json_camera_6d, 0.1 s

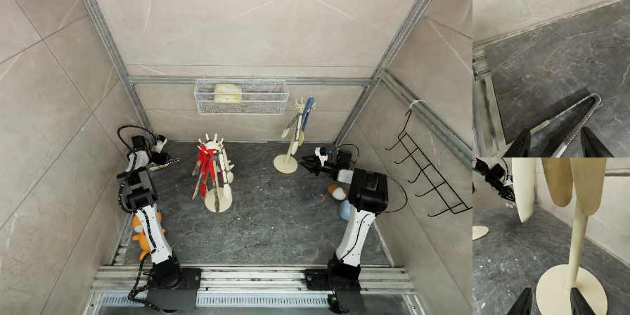R 348 17 991, -90 -27 34, 43 -69 58, 37. L -401 -6 1072, 23 -2 97, 93 29 -22, 47. Camera 885, 1 -64 -77
{"right": {"position": [0.348, 0.017, 0.991], "rotation": [-0.081, -0.666, -0.742, 0.431, -0.694, 0.576], "gripper": 0.037}, "left": {"position": [-0.401, -0.006, 1.072], "rotation": [0.278, -0.957, -0.082, 0.931, 0.290, -0.220], "gripper": 0.047}}

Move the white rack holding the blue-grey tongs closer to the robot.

{"right": {"position": [0.364, 0.025, 1.011], "rotation": [-0.089, -0.693, -0.716, 0.447, -0.670, 0.593], "gripper": 0.038}, "left": {"position": [-0.401, -0.006, 1.072], "rotation": [0.278, -0.957, -0.082, 0.931, 0.290, -0.220], "gripper": 0.048}}
